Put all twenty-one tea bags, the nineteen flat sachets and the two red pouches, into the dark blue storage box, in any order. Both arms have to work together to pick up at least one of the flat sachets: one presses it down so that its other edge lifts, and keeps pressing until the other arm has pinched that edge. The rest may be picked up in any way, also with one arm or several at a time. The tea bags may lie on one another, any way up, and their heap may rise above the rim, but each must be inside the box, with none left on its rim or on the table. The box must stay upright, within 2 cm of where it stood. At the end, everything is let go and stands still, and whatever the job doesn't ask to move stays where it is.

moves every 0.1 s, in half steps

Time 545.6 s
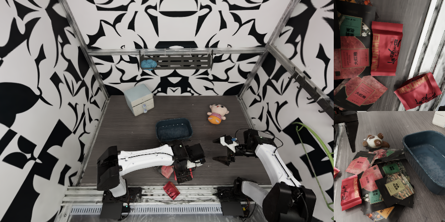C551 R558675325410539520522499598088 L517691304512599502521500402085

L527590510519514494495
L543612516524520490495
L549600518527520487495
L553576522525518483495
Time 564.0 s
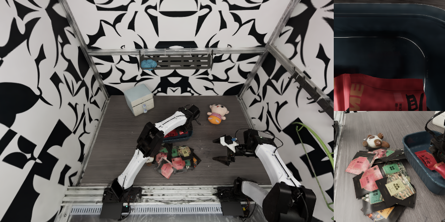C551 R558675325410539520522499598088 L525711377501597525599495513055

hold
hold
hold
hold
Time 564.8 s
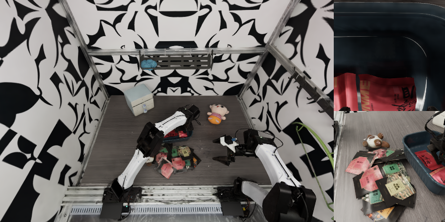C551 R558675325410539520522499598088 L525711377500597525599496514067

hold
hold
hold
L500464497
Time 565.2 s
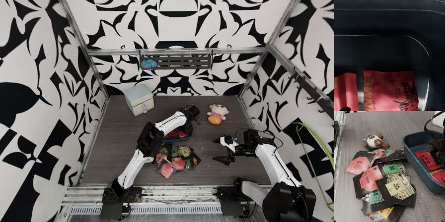C551 R558675325410539520522499598088 L525712377500597524599497514066

L501426498
L493402480499516502522
L481398459496532505521
L461432427489566515513
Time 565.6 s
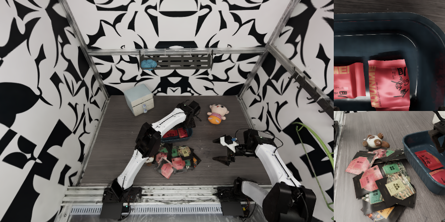C551 R558675325410539520522499598088 L525701377502597525599495510086

L459452413486592519500
L458470402485612521500
L463480401487622518500
L461482397488626513500
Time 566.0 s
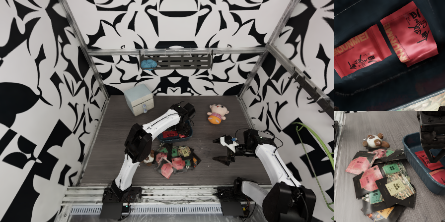C551 R558675325410539520522499598088 L514696361501599514592505462087

L470476399491630509500
L476472401492632504500
L476472401493632500500
L474478400491632499500
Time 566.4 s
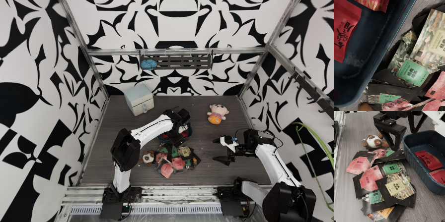C551 R558675325410539520522499598088 L506692347504600507555504417087

L471480397491632499500
L471480394492634494500
L469480390492634494500
L466482394491630491500
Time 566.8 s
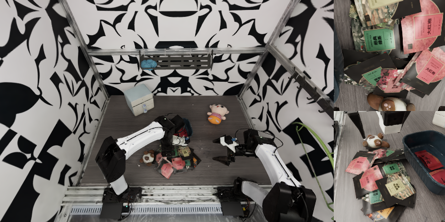C551 R558675325410539520522499598088 L500689332507600501499501400087

L468482398491624491500
L473488411491606491500
L478490422490592493500
L490496446492562494500
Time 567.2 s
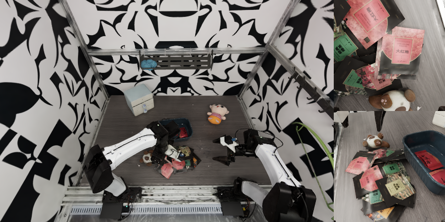C551 R558675325410539520522499598088 L496687322510599496457500410087

L497498463492540497500
L502500474492524497500
L504500478492516497500
L504500478491512499500
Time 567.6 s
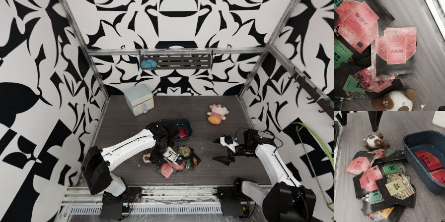C551 R558675325410539520522499598088 L495687320510599494445500416087

L504500478493510500500
L503500482493508500500
L502500487496506499500
L499500494
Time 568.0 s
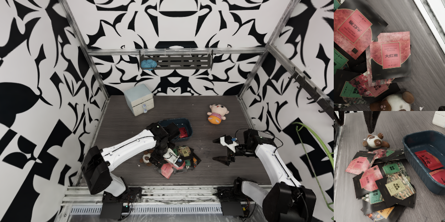C551 R558675325410539520522499598088 L495687318510599491442498419087

hold
hold
hold
hold
L500524497507498500500
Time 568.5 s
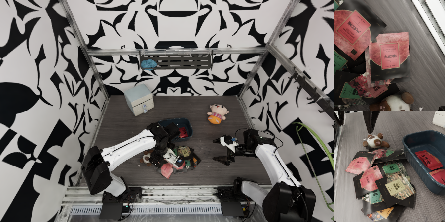C551 R558675325410539520522499598088 L495687317510599490441498419087

L500546493514496501500
L501578488526496499500
L510592497535492496500
L515582511538488493500
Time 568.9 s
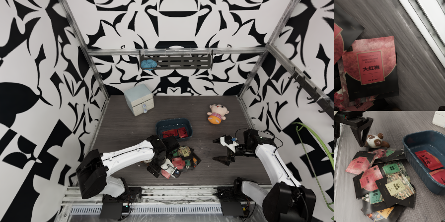C551 R558675325410539520522499598088 L492700310506600495438500421087

L525564523537486490500
L530538537531484488500
L528524540524486488500
L522514541517486490500
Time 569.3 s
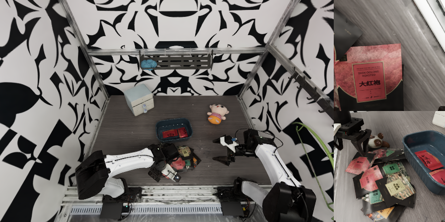C551 R558675325410539520522499598088 L493708310508600504440508420087

L517514535513488492500
L512512528511490495500
L508510523508490499500
L506506522507492500500
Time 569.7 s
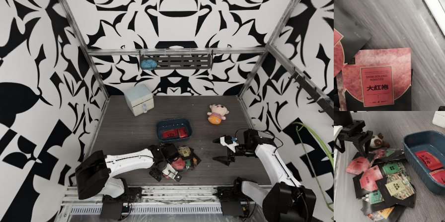C551 R558675325410539520522499598088 L495709312511599507441512420087

L505506521507492500500
L503506520507492500500
L503504520507492500500
L500504517504492501500
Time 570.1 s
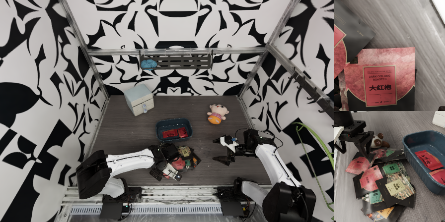C551 R558675325410539520522499598088 L495709312511599508442513420087

L501502513503494500500
L500500507
hold
hold
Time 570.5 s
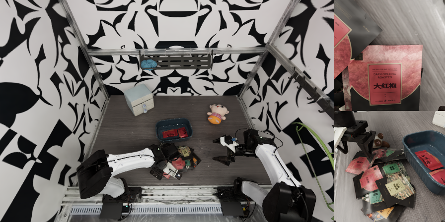C551 R558675325410539520522499598088 L495710314510599510444514418087

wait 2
L500504503
L502508507
L502514507
L504518505
L502520501
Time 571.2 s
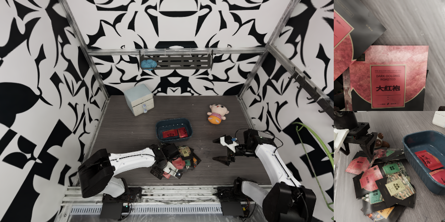C551 R558675325410539520522499598088 L495711315510599510445514418087

L502520501
L502518501
L504518501
L504516501
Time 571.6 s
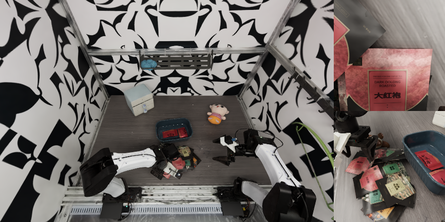C551 R558675325410539520522499598088 L495714316510599510445514417087

L504516501
L503516500
L503518500
L500518500
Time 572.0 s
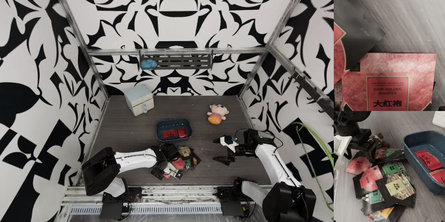C551 R558675325410539520522499598088 L495716316510599510445514417087

L498518499
L497516498
L495518496
L496514495
